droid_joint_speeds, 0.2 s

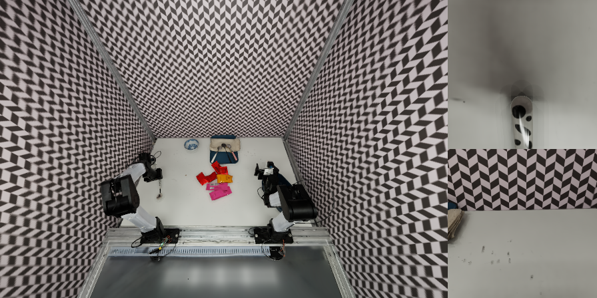R joints 2 91 12 72 5 1, 372 -306 132, 99 -5 -13, -5 -100 1, 91. L joints 18 97 60 -38 0 2, 332 408 52, 24 7 -97, 27 -96 0, 50. Camera -112 -53 899, 63 1 -78, 0 -100 -1

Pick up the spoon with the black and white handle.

[0.00, 0.00, 0.00, 0.00, 0.00, 0.00, 0.00, 0.01, 0.08, -0.03, 0.10, 0.00, 0.01, 0.46]
